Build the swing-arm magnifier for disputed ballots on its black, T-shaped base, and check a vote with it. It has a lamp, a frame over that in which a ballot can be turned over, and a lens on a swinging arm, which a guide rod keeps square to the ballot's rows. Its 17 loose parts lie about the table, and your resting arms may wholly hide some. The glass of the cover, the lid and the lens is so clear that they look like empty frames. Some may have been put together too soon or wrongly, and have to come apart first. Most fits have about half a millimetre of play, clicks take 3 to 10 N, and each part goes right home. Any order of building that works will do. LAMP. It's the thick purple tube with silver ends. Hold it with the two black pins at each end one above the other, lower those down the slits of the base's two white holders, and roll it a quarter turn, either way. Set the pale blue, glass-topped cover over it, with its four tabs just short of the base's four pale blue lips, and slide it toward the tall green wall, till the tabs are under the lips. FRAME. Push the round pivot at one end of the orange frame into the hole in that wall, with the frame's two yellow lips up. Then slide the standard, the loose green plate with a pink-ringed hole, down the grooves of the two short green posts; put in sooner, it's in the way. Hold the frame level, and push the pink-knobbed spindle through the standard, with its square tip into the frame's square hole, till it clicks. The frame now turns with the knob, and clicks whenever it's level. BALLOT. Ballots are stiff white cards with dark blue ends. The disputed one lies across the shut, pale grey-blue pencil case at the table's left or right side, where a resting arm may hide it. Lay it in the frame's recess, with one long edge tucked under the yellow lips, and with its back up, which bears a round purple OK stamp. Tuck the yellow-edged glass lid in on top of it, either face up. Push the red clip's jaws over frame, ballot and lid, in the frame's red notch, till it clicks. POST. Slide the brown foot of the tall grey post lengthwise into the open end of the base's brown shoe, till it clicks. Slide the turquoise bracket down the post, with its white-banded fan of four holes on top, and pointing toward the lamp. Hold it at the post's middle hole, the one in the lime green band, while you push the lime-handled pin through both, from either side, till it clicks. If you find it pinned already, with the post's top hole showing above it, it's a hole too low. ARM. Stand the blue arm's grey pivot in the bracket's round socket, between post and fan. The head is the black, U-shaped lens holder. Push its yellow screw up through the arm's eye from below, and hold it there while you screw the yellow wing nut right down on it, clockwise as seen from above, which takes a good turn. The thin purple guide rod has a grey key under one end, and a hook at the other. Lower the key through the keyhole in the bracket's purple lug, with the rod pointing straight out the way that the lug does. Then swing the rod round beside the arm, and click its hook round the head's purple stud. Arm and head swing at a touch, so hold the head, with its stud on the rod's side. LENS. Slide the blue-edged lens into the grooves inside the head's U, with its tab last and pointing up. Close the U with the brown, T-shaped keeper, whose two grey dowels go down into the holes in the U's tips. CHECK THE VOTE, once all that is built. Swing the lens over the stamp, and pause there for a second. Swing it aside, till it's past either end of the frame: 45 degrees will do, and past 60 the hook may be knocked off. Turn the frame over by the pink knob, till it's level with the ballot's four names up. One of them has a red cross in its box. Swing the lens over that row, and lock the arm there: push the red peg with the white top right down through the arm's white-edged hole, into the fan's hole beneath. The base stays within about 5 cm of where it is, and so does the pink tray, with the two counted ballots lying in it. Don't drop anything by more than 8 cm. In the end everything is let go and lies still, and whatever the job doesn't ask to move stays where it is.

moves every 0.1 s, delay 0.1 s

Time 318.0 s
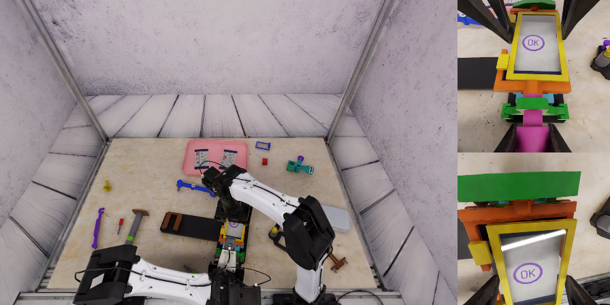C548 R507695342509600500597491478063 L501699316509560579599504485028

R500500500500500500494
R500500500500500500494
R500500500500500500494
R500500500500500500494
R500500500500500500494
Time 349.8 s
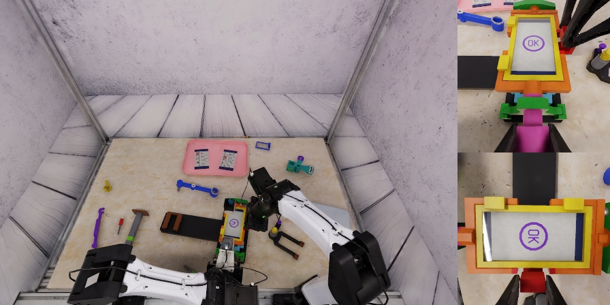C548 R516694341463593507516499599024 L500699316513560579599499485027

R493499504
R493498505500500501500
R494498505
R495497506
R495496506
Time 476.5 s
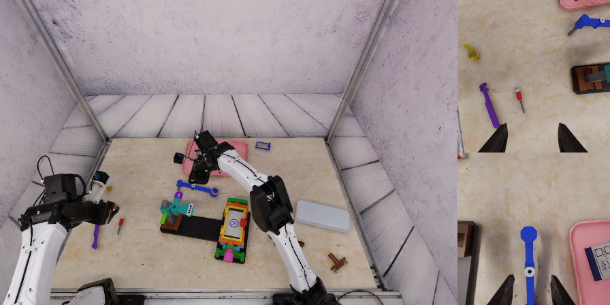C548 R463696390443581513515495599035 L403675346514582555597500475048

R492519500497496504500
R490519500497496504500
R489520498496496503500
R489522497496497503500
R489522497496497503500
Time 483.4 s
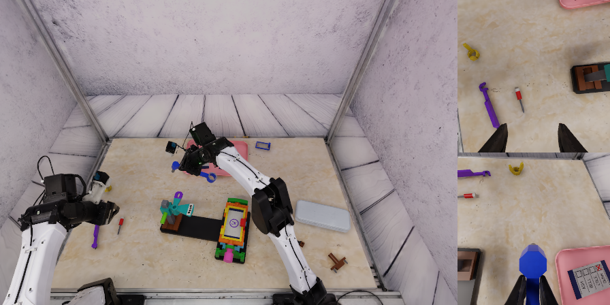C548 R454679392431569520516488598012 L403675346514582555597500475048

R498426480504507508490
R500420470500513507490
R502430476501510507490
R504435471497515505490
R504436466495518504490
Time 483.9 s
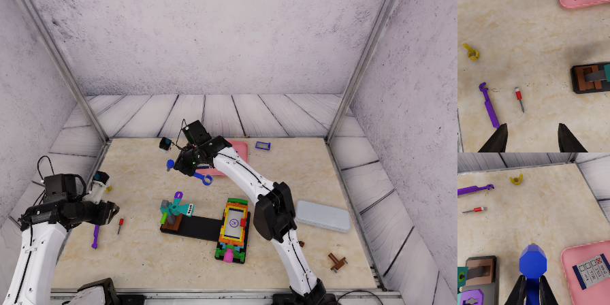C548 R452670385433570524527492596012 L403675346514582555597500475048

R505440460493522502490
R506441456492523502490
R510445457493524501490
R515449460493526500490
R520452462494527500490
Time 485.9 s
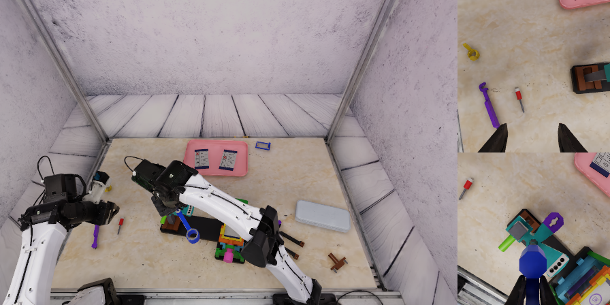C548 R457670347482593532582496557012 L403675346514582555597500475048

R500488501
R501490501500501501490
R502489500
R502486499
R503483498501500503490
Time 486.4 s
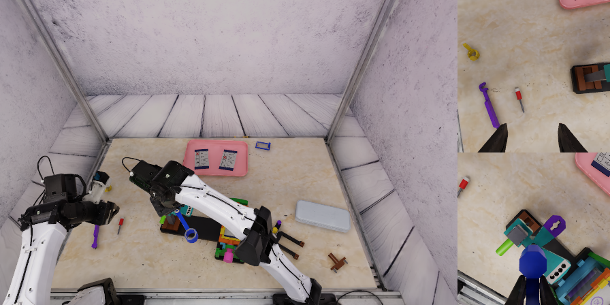C548 R455672348485594532582494556012 L403675346514582555597500475048

R503480498501501504490
R503480499501501505490
R503480499501501505490
R502481499501500504490
R502482498501500504490
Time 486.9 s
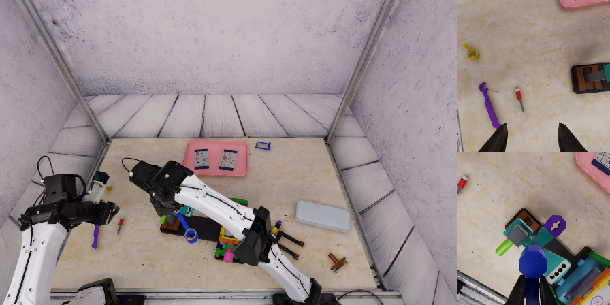C548 R456672347485594532583494556012 L403675346514582555597500475048

R502485498501500504490
R503495498
R502496499
R500494501
R499494501
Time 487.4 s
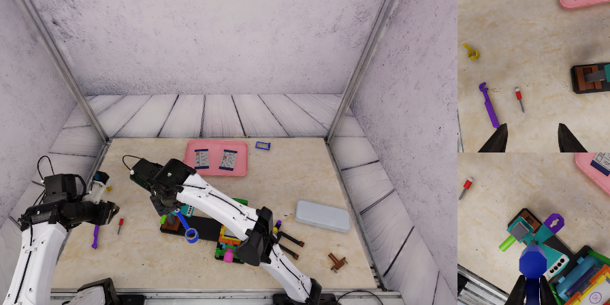C548 R456669347483594531583496556012 L403675346514582555597500475048

R499494501
R499496501
R499498501
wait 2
R500501503501501501505
R502504505501502501500
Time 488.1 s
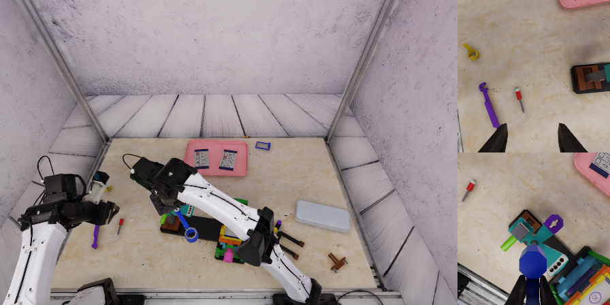C548 R456668347482593532583497556012 L403675346514582555597500475048

R502504504
R502504504
R501504504
R502505504
R503505503
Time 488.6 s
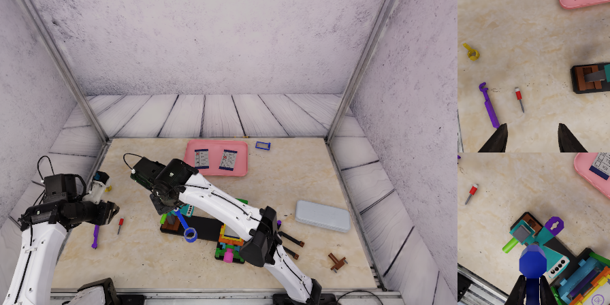C548 R455668347480592533583498556012 L403675346514582555597500475048

R504504503
R504504503
R503504502
R502501501
hold
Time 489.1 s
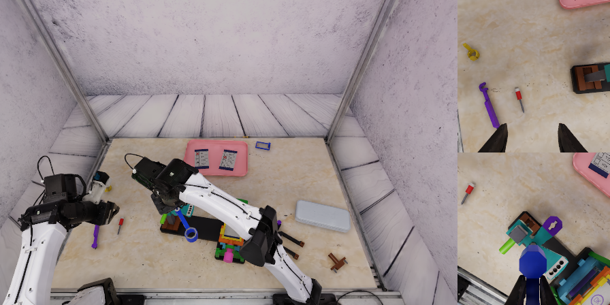C548 R456669348481593533584498555012 L403675346514582555597500475048

hold
hold
hold
hold
hold
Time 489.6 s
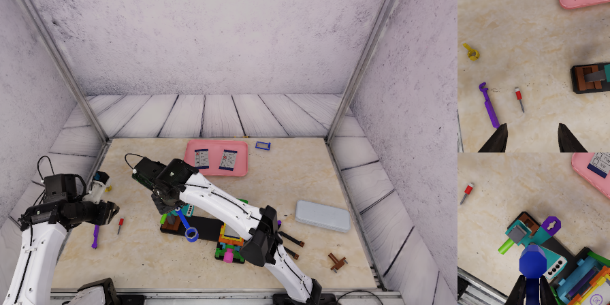C548 R456669348482593533584497555012 L403675346514582555597500475048

hold
R499502498
R498503497
R498502497
R498500498
R498499499
R498499499
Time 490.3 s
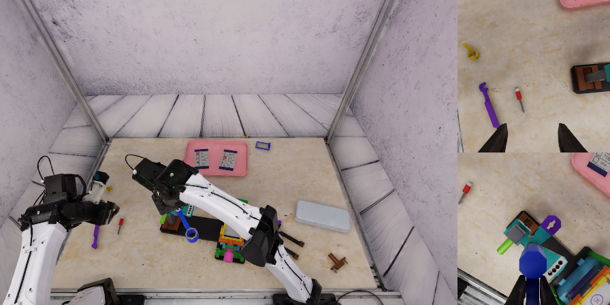C548 R457669348482593533584497554012 L403675346514582555597500475048

R499499499
R499499498
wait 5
R499500499
R499501499500500501500
R499503499
R499504499
R498505500
R497508500500499500500
R498507500
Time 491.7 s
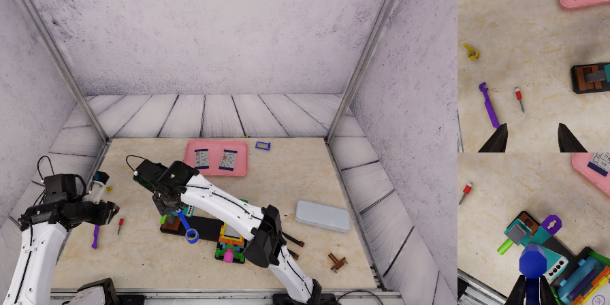C548 R457670347481592533584497554012 L403675346514582555597500475048

R498504500
R499502500
hold
hold
hold
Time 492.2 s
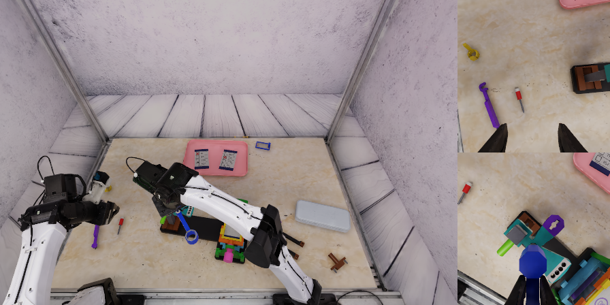C548 R456672347481592533584497554012 L403675346514582555597500475048

hold
R500502500
R499504501
R500506501
R500508500
R500506500
R499504501
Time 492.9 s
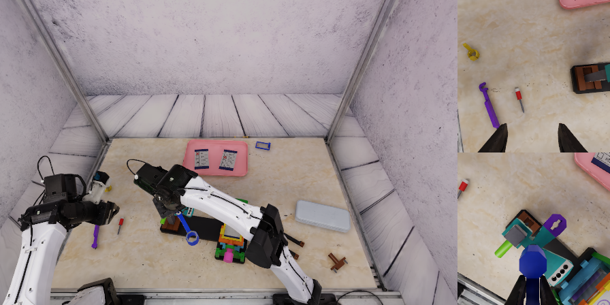C548 R457674347482593533584497554012 L403675346514582555597500475048

R500505501
R500504501
R500502501
hold
hold
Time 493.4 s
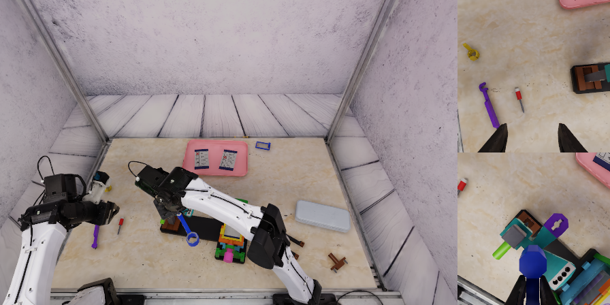C548 R457676347482593533584497554012 L403675346514582555597500475048

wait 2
R499502501500500500509
R499503501500500501500
R499506501
R500508502
R500508502
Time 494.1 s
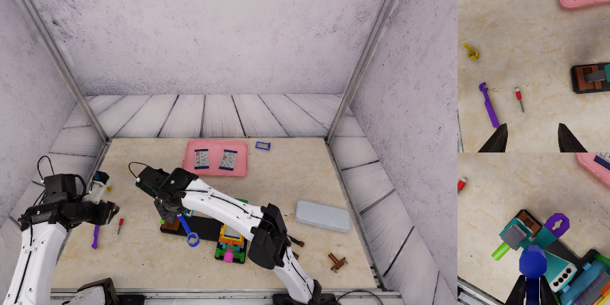C548 R457677347482592533584497554012 L403675346514582555597500475048

R500508502
R500508501
R499508501
R499506500
R499503501
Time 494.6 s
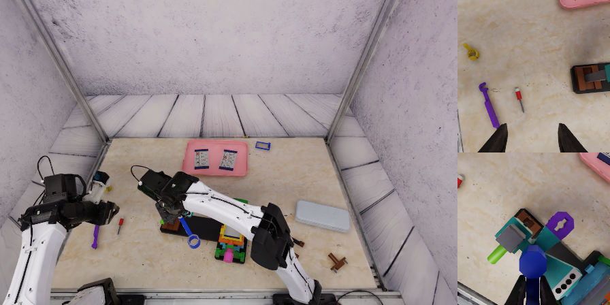C548 R457680347481592534584497555012 L403675346514582555597500475048

hold
hold
hold
R500500500499500500516
R500500500499500500516
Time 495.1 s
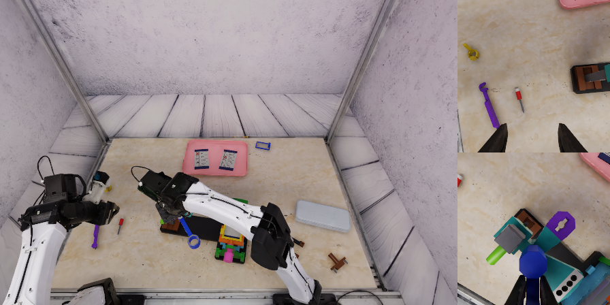C548 R457681347481592534584497555015 L403675346514582555597500475048

R500500500499500500509
hold
hold
hold
R502492496
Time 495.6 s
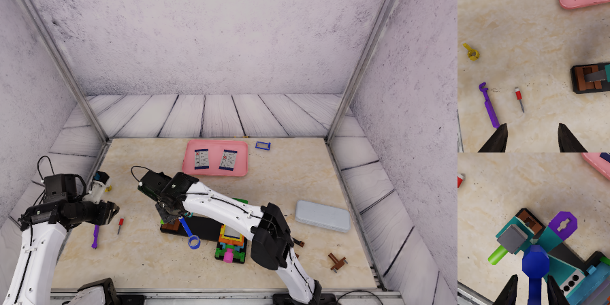C548 R456681347481592533583498555027 L403675346514582555597500475048

R504485491
R505482490
R506483490
R506489492
R505495493
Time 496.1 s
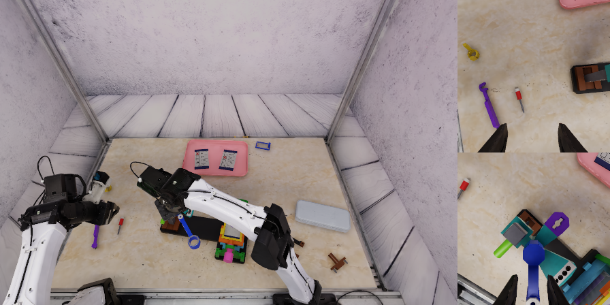C548 R457675347480592533583499555027 L403675346514582555597500475048

R503499494
R502500494
R500499495
R500499496
R499499497
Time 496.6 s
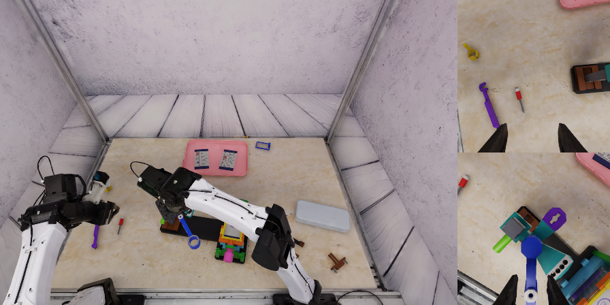C548 R458674345481593533584498555027 L403675346514582555597500475048

hold
hold
hold
hold
R513498503498507501500 L491504511496496500500
R525497504494515503500 L482507521491491501500
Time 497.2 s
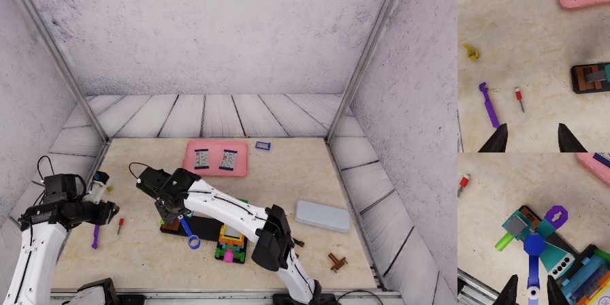C548 R458674345481593533584498554027 L403675346514582555597500475048

R533496504493520504540 L474511531488488501506
R535496504492522504540 L469513535488486501506
R530499503492520503540 L471512530490486501500
R527503500491519503523 L470512530490486502500
R528505497490519503514 L470514530489486502500
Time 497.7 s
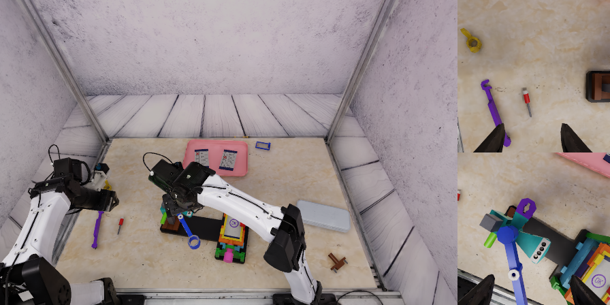C548 R468669346482593533593505535081 L396682356511591540599494486054

R528506497490519502500 L471516528488486502500
R528503498491519503500 L471519526487486501500
R528502497491519503500 L471519525486486501500
R527504496491518502500 L472518523486487501500
R527504495492518502500 L472519523485487502500
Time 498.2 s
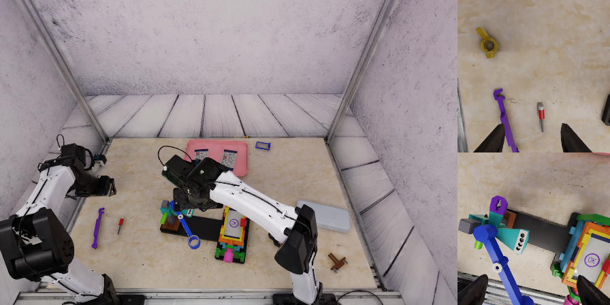C548 R477667345485594529598512513088 L387690370507596528600493501054

R528506494492519502500 L472520521483487502500
R527507494491518502500 L473519519484487502500
R527506495492518502500 L473522517484487502500
R526506496492518502500 L474523515484488502500
R526508494492517502500 L474523516484488502500
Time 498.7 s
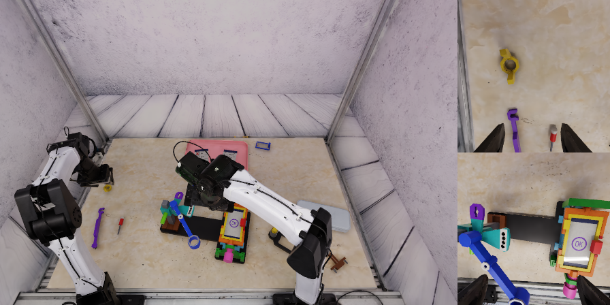C548 R486666344486595527598517490088 L377697383503599515599495514054

R528508494491519502500 L475527516484489503500
R531509494491520502500 L476530512485489503500
R526509495491518502500 L481526504486490503500
R529511495491519502500 L487524497490493502500
R531512496491521503500 L492521494494495501500
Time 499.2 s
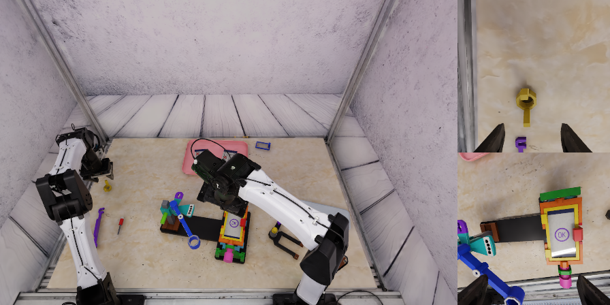C548 R496665343488596525592520468088 L369707395500600505597499524054

R535515497490524503500 L495515492496496501500
R535514498491525504500 L495513493496497501500
R533516498491525505500 L495508494497497501500
R532518498491525505500 L494505495497498501500
R532519499491525506500 L494505495497498501500
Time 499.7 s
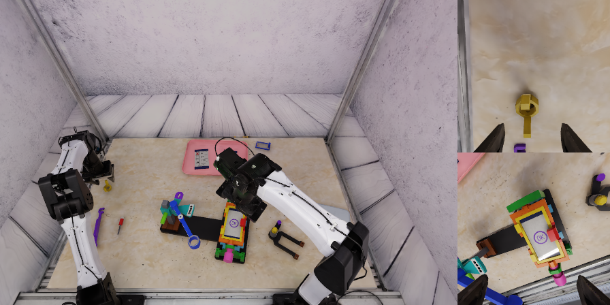C548 R510667343490597521578521440088 L369710395500600503597499526054

R532520500492525506500 L495505494497498501500
R532522499492525506500 L495505494497498501500
R531523499492525506500 L497505495497498501500
R531524498492524506500 L499504496
R531526498492524506500 L500504496
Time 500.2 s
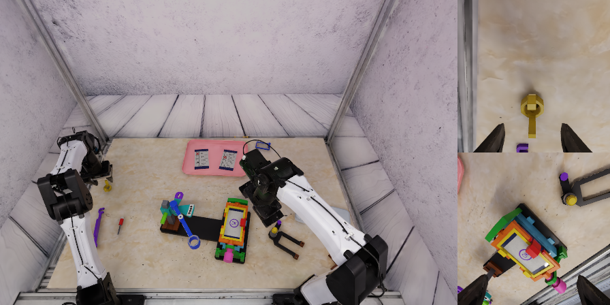C548 R525673343490598517552520417088 L368710394499600502596501528054

R531527497492524507500 L501502497
R531528497493524507500
R531529496493524507500
R531530495494523508500
R530531493494523508500
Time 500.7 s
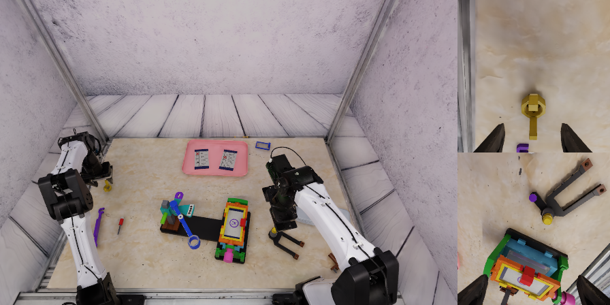C548 R539681342489598514521516404088 L367711393499600500596501528054

R529531492494523508500
R527531490495523509500
R526531489495523509500
R525532486495523509500
R523531485496523509500
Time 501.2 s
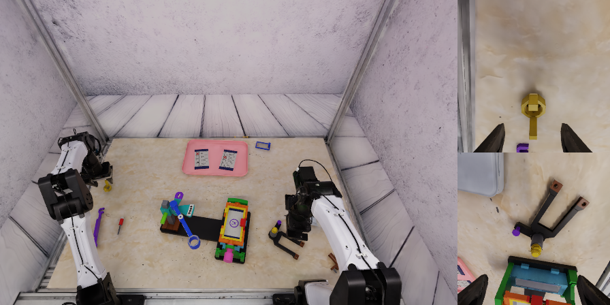C548 R553691339486598514488512402088 L367711393499600500596501528054

R520533482496523509500
R517531481496522509500
R510524486497516508500
R507521488497513507500
R505520488497512507500
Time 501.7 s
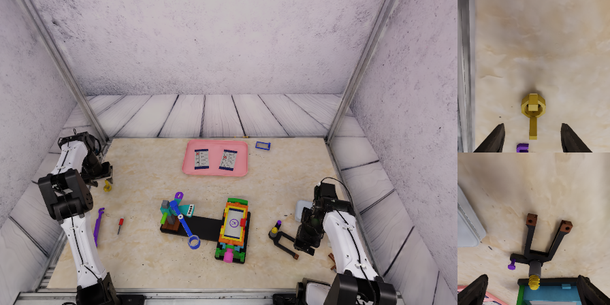C548 R562701332484597515460507409088 L368711393499600500596501528054

R504521486497512507500
R503519486497510507500
R500515490497507506500
R498514493497504505500
R496515494497502504500
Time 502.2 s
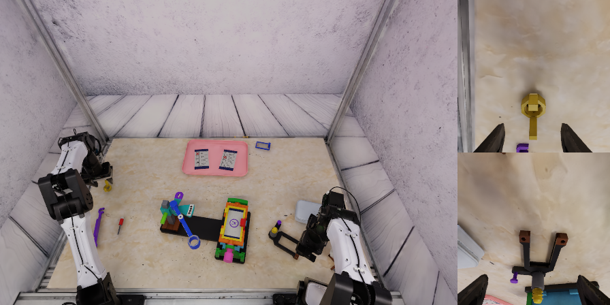C548 R565705329482597517448505415088 L368711393499600500596501528054

R496517492497502504500
R496518492496502504500
R496518492496502504500
R497515493496502504500
R497513493496501504500
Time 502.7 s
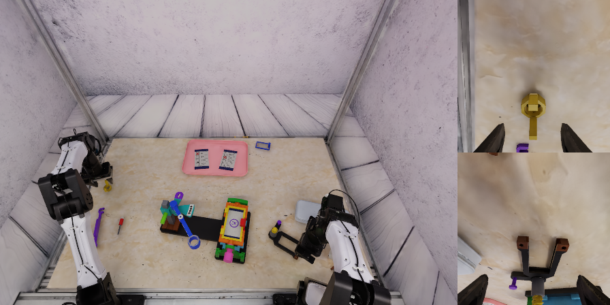C548 R565708329482597517447505415088 L368711393499600500596501528054

R497511493496501504500
R496510493496501504500
R495510492496501504500
R495511492495501504500
R496509493496500504500
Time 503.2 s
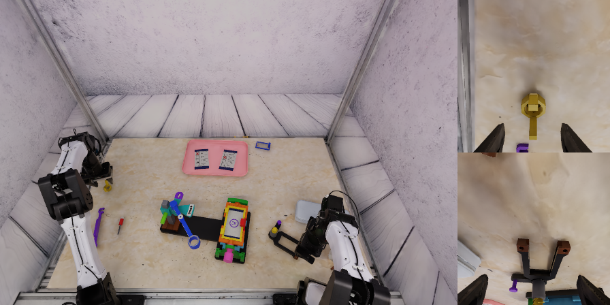C548 R565709329482597517446504416088 L368711393499600500596501528054

R497505496498500502500
R499501498
hold
hold
hold
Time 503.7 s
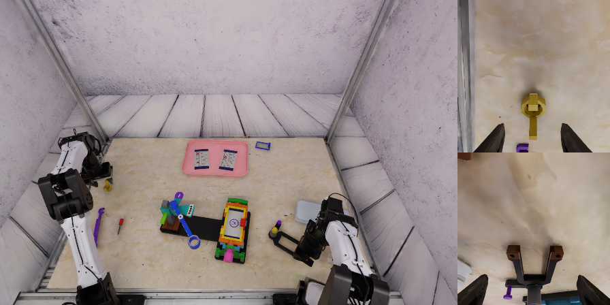C548 R564711327479597514445500416088 L368711393499600500596501528054

R499506502 L500507502501501500500
R498512503501499500500 L500513503
R497515504502499501500 L500516505502502499500
R497515506 L498513508503502500500
R498512505501499500500 L499512507503502500500
R498510503 L500512504
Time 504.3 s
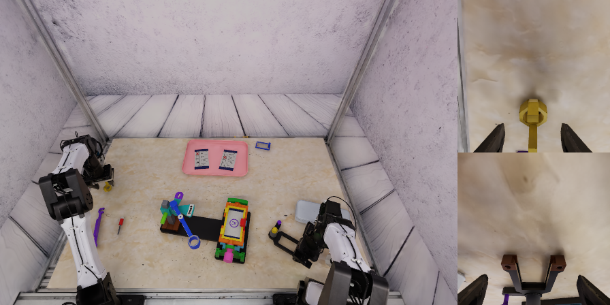C548 R564715327478596515445501416088 L368715393499600500596501528054

R498509500499499500500 L501513502500502499500
R498509499 L500511502
R500510499 L499510504501501500500
R500508500 L499510504
R500506500 L499509503
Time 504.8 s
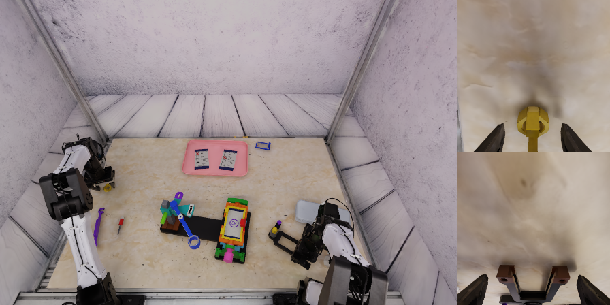C548 R563719327478596514446500416088 L368718392499600499596501528054

R500503501 L499508503
R500502500 L499508502
R499502500 L500508502
R499502499 L500508502
L500507501
